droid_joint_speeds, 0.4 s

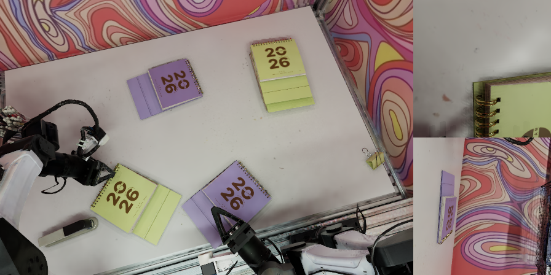R joints 91 85 13 63 62 -86, 146 -25 141, 88 46 -7, 2 10 99, 57. L joints 4 115 78 -62 27 45, 338 253 34, -9 -47 -88, -60 -68 43, 50. Camera 142 4 790, 28 -7 -96, -25 -97 0

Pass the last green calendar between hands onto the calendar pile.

[0.00, 0.00, 0.00, 0.00, 0.00, 0.00, 0.41, 0.00, 0.04, -0.06, 0.10, 0.00, 0.00, 0.48]
